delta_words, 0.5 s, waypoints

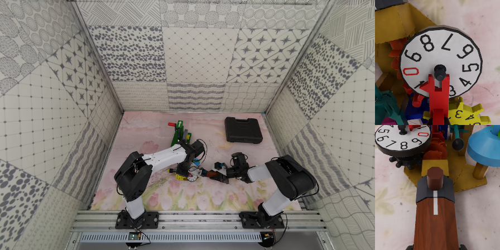R 158 866 339, -86 51 9, 11 1 99, 32. L -4 812 332, -4 100 2, -32 1 -95, 7. Camera 888, 1 77 64, 100 -2 0

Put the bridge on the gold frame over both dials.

R right 0 close 32 L right 4 up 1 near 1 tipaway 0 close 7
